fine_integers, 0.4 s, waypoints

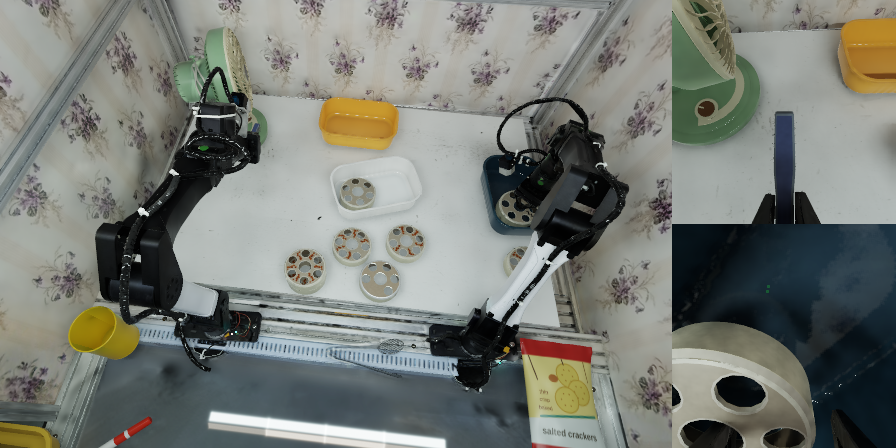R 380 -473 64, 6 -3 -100, 73 -68 7, 53. L 407 259 208, 77 -9 -63, -11 -99 0, 10. Camera -196 8 894, 49 3 -87, 7 -100 0
38007,-47283,6420,28278,12416,685,5323,40669,25925,20780,27840,-1589,13318,995

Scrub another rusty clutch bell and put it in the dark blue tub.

38160,-47282,4003,28650,12583,95,5228,40668,25920,20775,27845,-1586,13301,0
